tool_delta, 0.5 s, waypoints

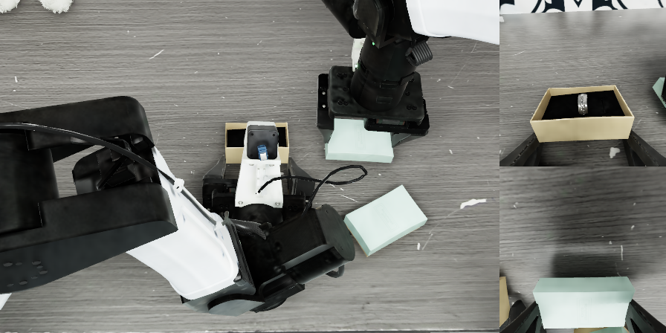R 146 698 407, -4 100 -5, 100 4 -5, 79. L 20 718 372, 0 38 92, 100 3 -1, 75. Camera 733, 1 89 46, 100 -2 0

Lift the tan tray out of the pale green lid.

R506507512495500499497 L500500500500500500498
